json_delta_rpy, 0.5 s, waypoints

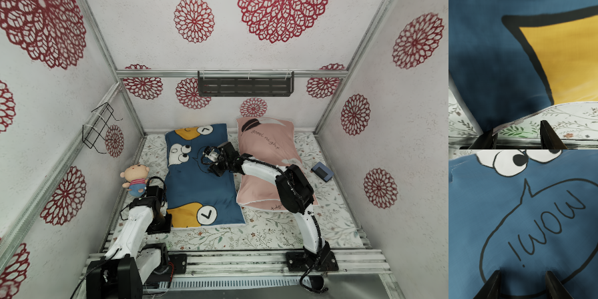R 421 108 90, 38 61 -70, 85 -53 0, 43. L 123 314 45, -1 0 -100, 6 -100 0, 43. Camera -135 61 882, 65 -2 -76, -2 -100 1

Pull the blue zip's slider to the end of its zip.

{"right": {"position": {"x": -4.3, "y": -3.1, "z": -11.4}, "rotation": {"roll": -1.5, "pitch": 1.6, "yaw": -0.5}, "grip": 0.45}, "left": {"position": {"x": -0.1, "y": 1.8, "z": 0.0}, "rotation": {"roll": 0.3, "pitch": -0.3, "yaw": 0.2}, "grip": 0.00}}
